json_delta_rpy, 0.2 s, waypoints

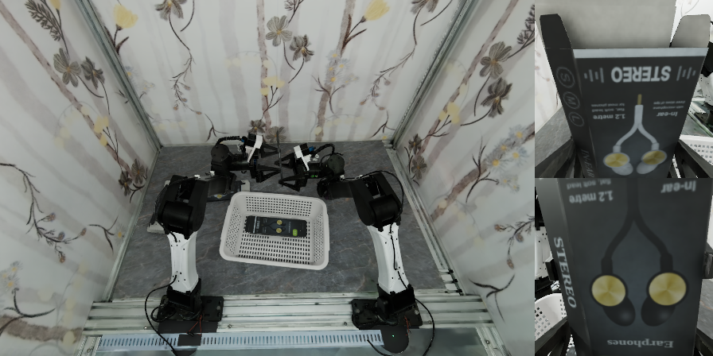R 410 24 192, -14 99 10, 98 15 -13, 94. L 413 37 249, 0 -100 8, -100 0 3, 89. Camera -155 44 883, 61 3 -79, 2 -100 -2

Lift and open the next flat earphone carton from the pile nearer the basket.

{"right": {"position": {"x": 0.5, "y": -0.8, "z": 3.7}, "rotation": {"roll": 0.3, "pitch": -0.4, "yaw": -0.1}, "grip": 0.66}, "left": {"rotation": {"roll": 0.1, "pitch": 0.2, "yaw": 0.0}, "grip": 0.90}}
